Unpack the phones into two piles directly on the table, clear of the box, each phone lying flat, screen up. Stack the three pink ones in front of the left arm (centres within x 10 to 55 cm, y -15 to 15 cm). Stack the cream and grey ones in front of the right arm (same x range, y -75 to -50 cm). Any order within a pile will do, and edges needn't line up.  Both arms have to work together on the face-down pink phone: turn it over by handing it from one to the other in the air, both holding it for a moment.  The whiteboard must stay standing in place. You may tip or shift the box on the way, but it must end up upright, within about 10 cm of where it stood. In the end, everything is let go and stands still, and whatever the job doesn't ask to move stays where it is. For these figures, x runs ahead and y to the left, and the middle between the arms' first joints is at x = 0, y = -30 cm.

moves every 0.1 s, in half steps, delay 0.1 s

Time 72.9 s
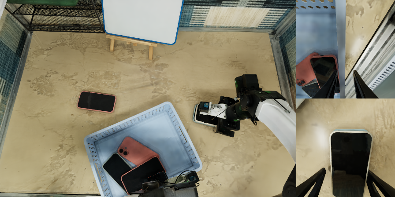C571 R565690290479598503524503597093 L511682230515599506541499409035

R498380500508502500500 L514534497501496492500
R498404502508502500500 L516524501501496492500
R494410494508502500500 L514520501500498494500
R491412485 L512516503
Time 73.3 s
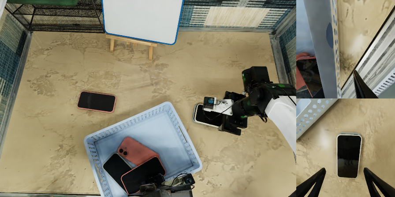C571 R565678290479598503524502597093 L511687229515599506541499409035

R489396481506502500500 L512516503
R492408493510502499500 L510514503
R492434497510500499500 L510510503
R494464498506500500500 L508506501
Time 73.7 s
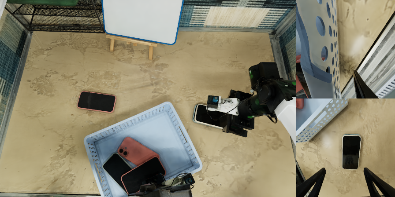C571 R565667287479598503524503597093 L511689229516598507541499409035

R494476502506500500500 L508506501
R495476510510500499500 L508506503
R495476514512500499500 L498504498
R495476514512500499500 L486504493
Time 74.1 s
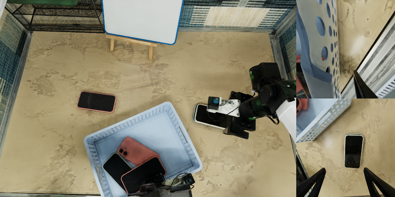C571 R564666285478598501524505597093 L511689229517598507541499409035

R497480512510502499500 L476502498500498498518
R499486510508502500500 L464504502500498500518
R500496506 L457504511498498504533
R500502506 L453506519498500506523
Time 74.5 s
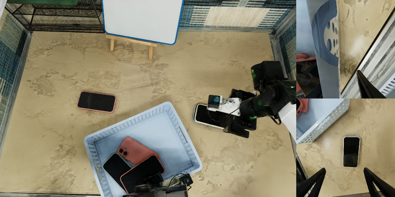C571 R564663287479598505524501597093 L510689229520598507541498409057

R500502506 L453506519499500508523
R500502504 L457506517499500508511
L465482510501502510506
L470460502501502510500
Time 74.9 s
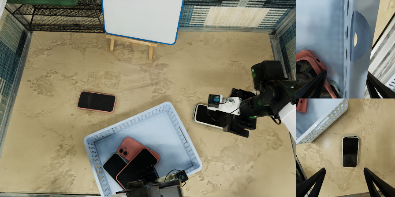C571 R564663287479597506525500597093 L508689231522597506542496410085

L474430500500502508500
L486398503
L498380504
L487384521500490502500
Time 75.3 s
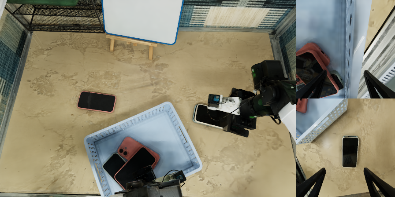C571 R564663287479597506525499597093 L505682231517598505542497409085

L466398534497480510500
L460428529497482512500
L448454539493472516500
L442474542491468519500
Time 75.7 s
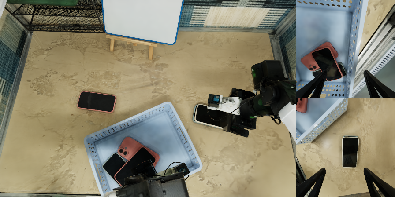C571 R564663287479597506525499597093 L504670235515599505548497412085

L441490552489460517506
L447502553489460515506
L460510539491468513500
L469520522493478512500
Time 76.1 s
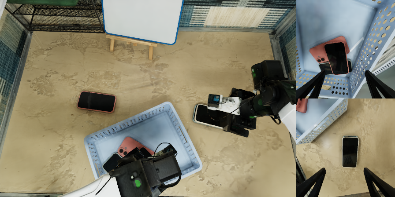C571 R564663287479597506525499597093 L496670244507600503564498423090

L479522511495486508500
L480524507494488506500
L481524509496490506500
L487520511496490504500
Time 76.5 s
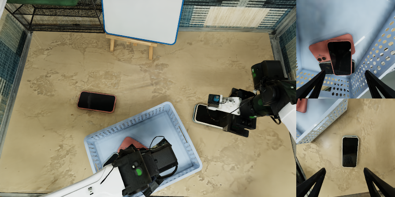C571 R564663287479598506525499597093 L494674245503600500569498428090

L489516509498492502500
L491514509498492502500
L489514509498494502500
L489514509498494504500
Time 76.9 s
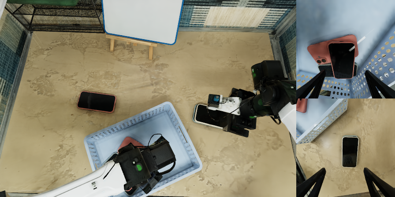C571 R564663287479598506525499597093 L493678247502600499572498430090

L488510507498494504500
L492504504
L492498502
L490498501
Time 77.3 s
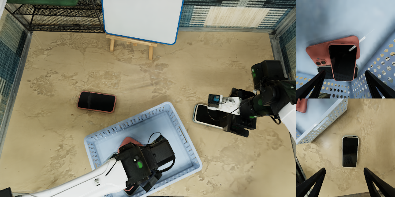C571 R564663287479598506525499597093 L493680248501600499573498431090

L490496501
L490498501
L490498501
L492498500
L492498499
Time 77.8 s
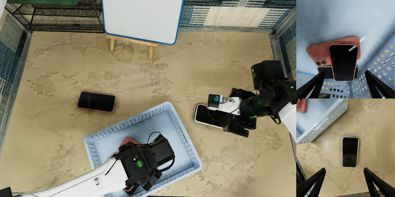C571 R564663287479598506525499597093 L492680248501600499574498432090

L494498498
L496498498
L498498500
hold
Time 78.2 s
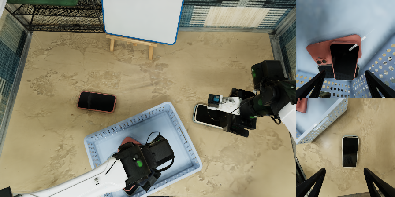C571 R564663287479598506525499597093 L491680248500600498574499433090

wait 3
L494516498500504500500
L486532493502506500500
L488546495502506498500
L500546500504506496500
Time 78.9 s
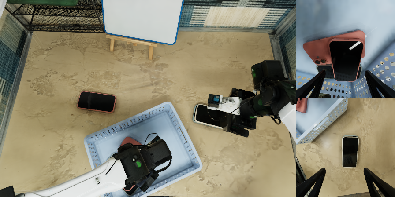C571 R564663287479598506525499597093 L489682247498600497574500433090

L517534509505506492500
L521530513505504490500
L517522511506504494500
L512518507
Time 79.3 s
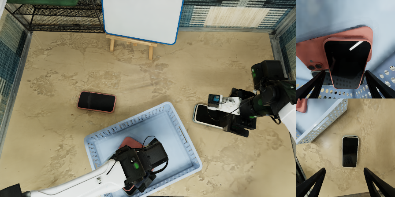C571 R564663287479598506525499597093 L488688246499600498573499432090

L512512505
L510510503
L508508503
L506508502
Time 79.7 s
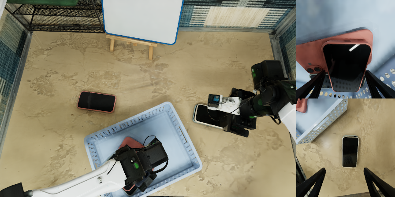C571 R564663287479598506525499597093 L489689246500600498573499432090

L506508502
L506508502
L504508504500504500473
L504506504500502500473
L504504500500502500485
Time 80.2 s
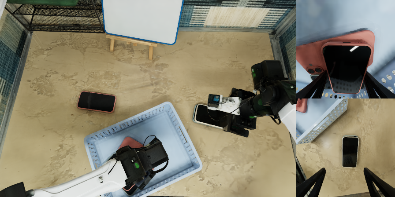C571 R564663287479598506525499597093 L488689247500600500573500432077

L504504498498502500490
L504504498498502500490
L504504498498502500490
L504484498
L504464498
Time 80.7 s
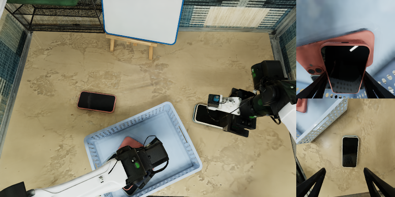C571 R564663287479598506525499597093 L489689247499600500572500431075

L504424500
L504384500
L504396498
L496422494
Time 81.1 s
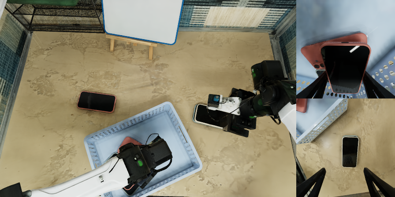C571 R564663287479598506525499597093 L490683248498600499572500431075

L485452489
L485466489
L494468492
L498468494502498494490
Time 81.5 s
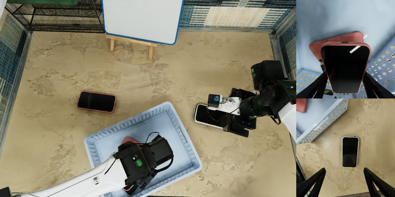C571 R564663287479598506525499597093 L489679248497600498572501431075

L500470496502498494490
L502476498502498494490
L504488500
L504496502
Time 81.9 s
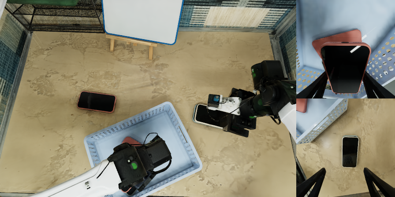C571 R564663287479598506525499597093 L489675247499600499572500431075

L504500502
L504500502
hold
hold
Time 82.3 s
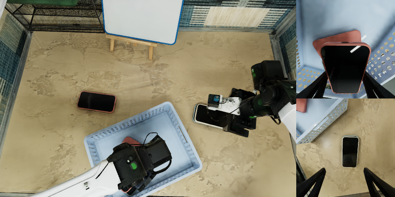C571 R564663287479598506525499597093 L489675247500600499572500431075

hold
R485502491498502498500 L487494523500510500490
R469504484 L473486544500520500490
R450506475500506496500 L458478563500530500490
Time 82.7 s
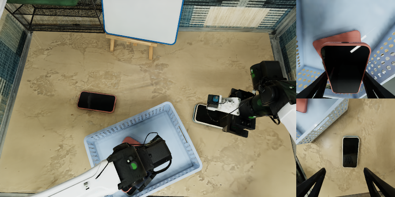C571 R563663287479598506525500597093 L489675247500600499572499431075

R440502476504510496500 L447474575500534500490
R437494478508516496500 L444470572500542500490
R453486493512516497500 L459476551500538500490
R454486495512518497500 L457480549500540502490
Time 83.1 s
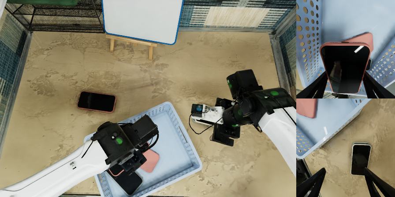C571 R552667280481598500524505597093 L482671260500600499564499423075

R447490493512518497500 L453482553500542502490
R435494484510518497500 L446480565500544502490
R449490491510516499500 L455486553500536502490
R450490495512520499500 L457492553498538502490
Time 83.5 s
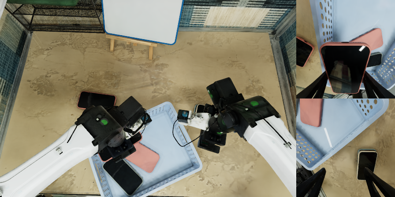C571 R544668276484599500528505596093 L477668268501600499553499415075

R443490494512520499500 L453500555496542504490
R431492486512520499500 L448502565496546506490
R447490493512516501500 L457508553496536506490
R450492497512520501495 L457514551494538506490
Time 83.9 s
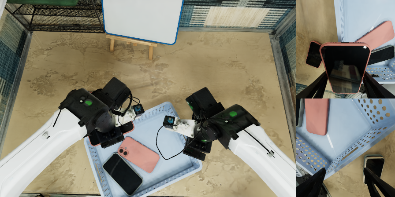C571 R533669270487599500532504595093 L469665279501600501538501407075

R443494494510520499495 L453516553494540506490
R427496487510520499500 L448516565494544504490
R441496494508516501500 L457516553494534504490
R444500499508518501500 L459522551494536504490
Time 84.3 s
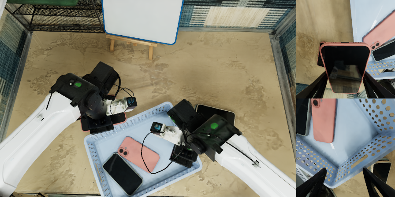C571 R525670266489599502536502593089 L464665287500600501525501403075

R436500502510520501500 L459530551494540504490
R422500497510520501500 L452538561494544504490
R430494502510516505500 L457534551494534502490
R430496504510518505500 L463550546496532502490
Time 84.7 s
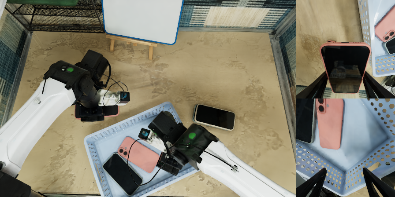C571 R517673261493600501541502591089 L458666296499600500510500401075

R426500503510520505500 L471564544496532500490
R411508494510518505500 L469578548498530500490
R415522493510516505500 L473584542498526500490
R430526502510516507500 L478578533498520500490
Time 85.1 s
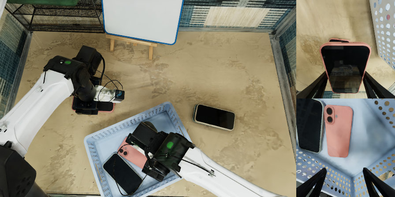C571 R507677255495600501545501589089 L452674304499600499496499400075

R443526512510516507500 L485570519498516500490
R449520517511514509500 L489564509496514500490
R457510519511510509500 L486556503494510500490
R465498520511508509500 L486554499492506500490
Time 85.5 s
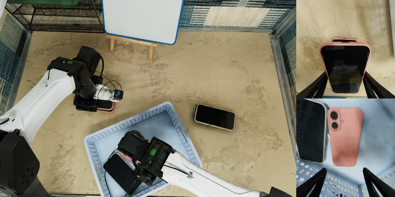C571 R501683253497600501550500587089 L451680308499600502490501401075

R473490522511506509500 L488554495492504500490
R475486522509504509500 L489554491492504502490
R477486519509502509500 L491554489492504502490
R477486519509502509500 L491548491492502500490
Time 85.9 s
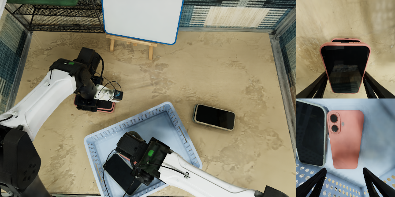C571 R500684253496600502551500586089 L450683309499600502488502401075

R481488517508502507500 L491548491492502500490
R485490513506502506500 L491550489492502500490
R493494508 L489548487492502502490
R498498502 L489544485490502503508
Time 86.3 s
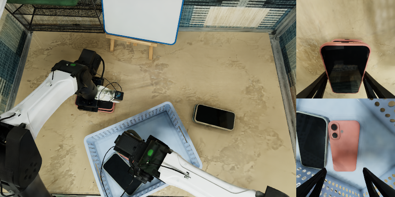C571 R497683255493600506552499585089 L450686309499600502488502401075

R500500500 L491538487490502503500
L489536489492502502519
L489534487492502500519
L489534487492502500512
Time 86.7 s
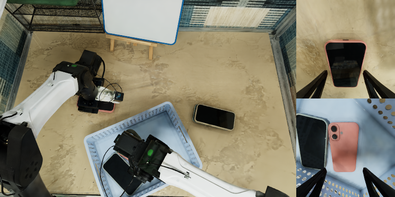C571 R497682256493600506552499585089 L450687309499600502488502401087

L491532485490502503500
L493524488492502500500
L498514492
L500502496
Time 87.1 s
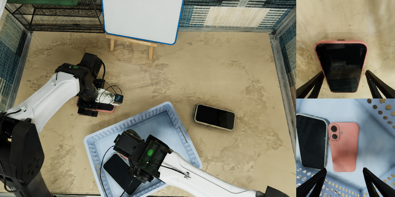C571 R497682256493600506552499585089 L449691308498600499487499401093

L500498500
hold
hold
hold
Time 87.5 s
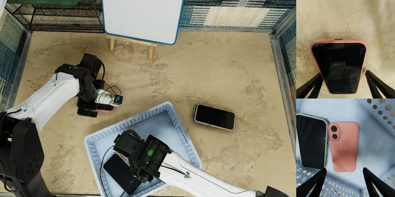C571 R497682256493600506552499585089 L449691307498600498487498401093

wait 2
R494518504500498500500 L502482508
R487536509500494500500 L503466514
R488548507 L501438510502496498500
R492554504 L496418500502494498500
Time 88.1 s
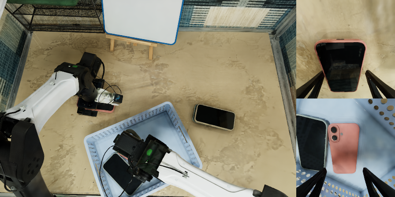C571 R496684256493600506552499585089 L449689308499600499487499401093

R498548502 L491412487500492496500
R500540502 L482410461501482488500
R502538500 L475412445507472480500
R502530500 L475434445507472480500
